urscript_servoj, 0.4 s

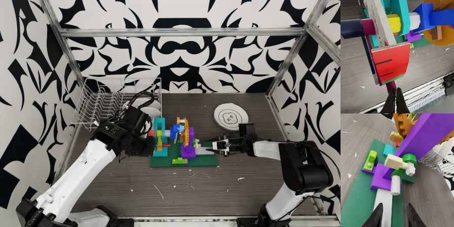R joints 6 100 43 5 -63 -80, 324 -120 92, 19 91 -37, 87 2 50, 33. L joints -29 71 75 -66 10 -23, 227 136 230, 27 -38 -89, -21 -92 33, 0. Camera -125 73 887, 63 -2 -78, -1 -100 1
servoj([0.1115, 1.7404, 0.7478, 0.0909, -1.0943, -1.4032]) # right
rq_move(161) # right
servoj([-0.5058, 1.2471, 1.3099, -1.1595, 0.1762, -0.3980]) # left
rq_move(255) # left

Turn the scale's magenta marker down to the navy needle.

servoj([0.1115, 1.7395, 0.7478, 0.0909, -1.0944, -1.4033]) # right
rq_move(159) # right
servoj([-0.5036, 1.2366, 1.2751, -1.1393, 0.1778, -0.3961]) # left
